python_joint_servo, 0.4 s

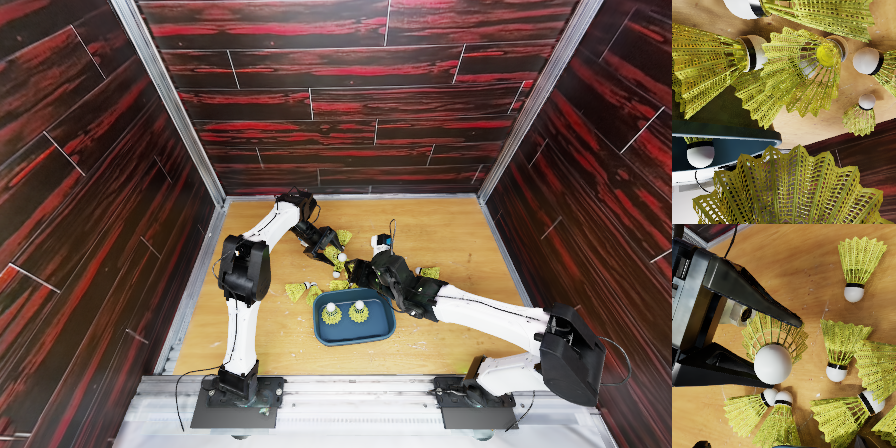R joints 51 79 49 -2 11 51, 285 -1 193, 67 53 -53, 15 -79 -59, 63. L joints -19 125 106 -74 47 -71, 356 61 142, -26 -68 -69, 84 -51 20, 51. Camera -118 45 884, 63 2 -77, 0 -100 -2
right.servo_j([0.883, 1.386, 0.857, -0.028, 0.196, 0.893])
right.gripper.move(0.063)
left.servo_j([-0.325, 2.173, 1.858, -1.287, 0.821, -1.245])
left.gripper.move(0.051)

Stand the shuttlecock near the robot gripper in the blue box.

right.servo_j([0.884, 1.385, 0.859, -0.035, 0.196, 0.893])
right.gripper.move(0.064)
left.servo_j([-0.325, 2.182, 1.863, -1.295, 0.818, -1.243])
left.gripper.move(0.046)
